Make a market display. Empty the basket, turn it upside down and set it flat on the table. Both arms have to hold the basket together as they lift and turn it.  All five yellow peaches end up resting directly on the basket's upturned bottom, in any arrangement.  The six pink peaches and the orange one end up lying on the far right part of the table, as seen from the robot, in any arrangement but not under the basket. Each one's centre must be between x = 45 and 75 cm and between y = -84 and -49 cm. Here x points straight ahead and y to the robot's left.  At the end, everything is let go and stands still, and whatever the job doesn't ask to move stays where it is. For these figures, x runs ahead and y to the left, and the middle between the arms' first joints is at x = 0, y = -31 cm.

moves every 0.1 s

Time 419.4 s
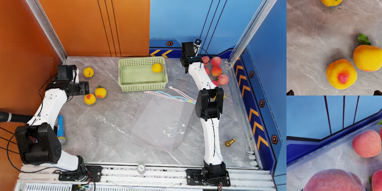C560 R572708438538562569586503450054 L411700377495584554600500509082

R508539507496501500500
R505536507497501500500
R504536507
R504537507497500501500
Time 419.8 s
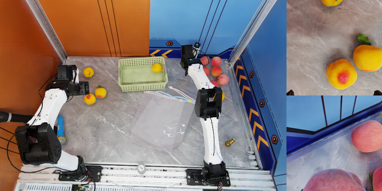C560 R573715438539565566586500449054 L411700377495584554600500509082

R504533507
R504529507499501501500
R504528507
R504528507499501501500
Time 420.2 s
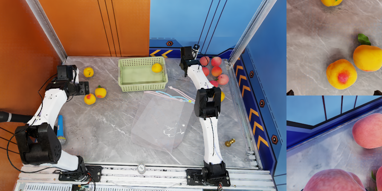C560 R573719438538566565586499450054 L411700377495584554600500509082

R504527507
R504526507
R504524507499501501500
R504522507
